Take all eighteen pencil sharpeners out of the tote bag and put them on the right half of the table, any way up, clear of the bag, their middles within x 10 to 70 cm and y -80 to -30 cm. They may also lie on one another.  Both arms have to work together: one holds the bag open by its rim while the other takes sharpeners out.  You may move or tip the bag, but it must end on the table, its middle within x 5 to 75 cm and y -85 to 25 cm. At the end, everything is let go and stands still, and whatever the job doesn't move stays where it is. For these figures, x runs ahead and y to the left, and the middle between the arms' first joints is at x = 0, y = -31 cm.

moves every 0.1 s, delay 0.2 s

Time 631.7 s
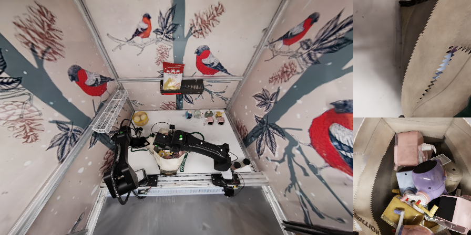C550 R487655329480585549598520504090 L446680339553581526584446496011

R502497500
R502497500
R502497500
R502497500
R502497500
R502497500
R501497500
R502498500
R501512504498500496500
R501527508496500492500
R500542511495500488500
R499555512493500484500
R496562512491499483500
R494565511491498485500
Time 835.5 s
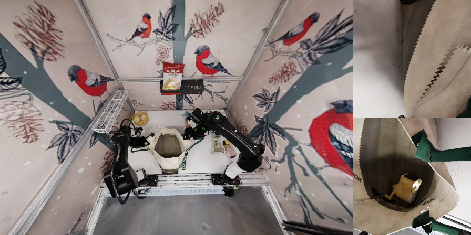C550 R518649334459591506590540519076 L446680339553581526584446497011

R451497488489507505500
R455500487489507505500
R468497487491505504500
R475498487492504503515
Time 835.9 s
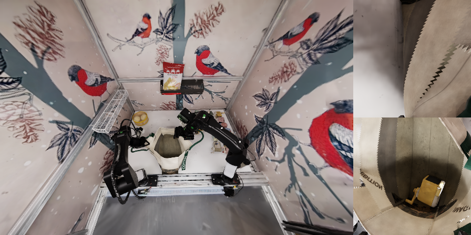C550 R502650334457590501590543509076 L446680339553581526584446497011

R478497487493504504515
R478499486493503503508
R480500485493502503500
R480498487494501503500
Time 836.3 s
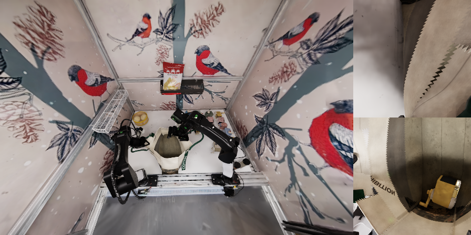C550 R495653335456590499590544499090 L446680339553581526584446497011

R484497487495500503500
R486495486496500503500
R488496485496499503500
R488496485496499503500
